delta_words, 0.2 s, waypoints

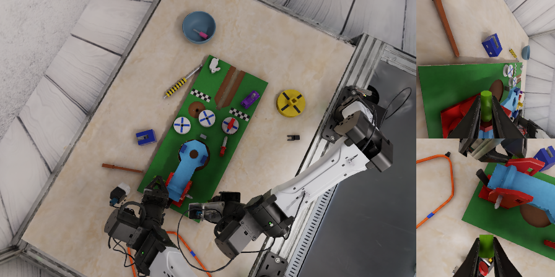R 11 749 -99, -54 84 5, 8 -1 100, 21. L -148 758 -30, 1 67 75, 33 -71 63, 15. Camera 845, 0 99 13, 100 0 0

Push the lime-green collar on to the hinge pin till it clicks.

R left 6 up 5 away 5 tipaway 3 cw 15 tipleft 9 close 21 L right 0 tipaway 0 close 15
